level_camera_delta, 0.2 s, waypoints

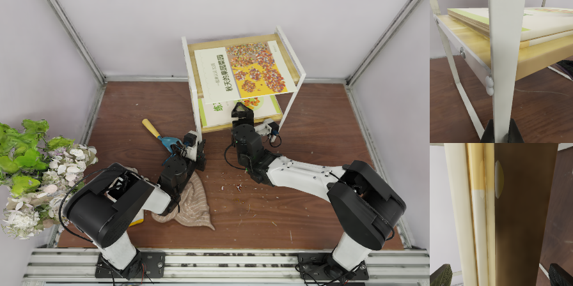R 88 618 437, -5 26 97, 8 96 -25, 92. L -42 675 368, 39 17 90, 92 -1 -40, 11. Camera 769, 1 88 47, 100 -1 0

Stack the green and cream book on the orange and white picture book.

R500554500502501502499 L501500500499500500494
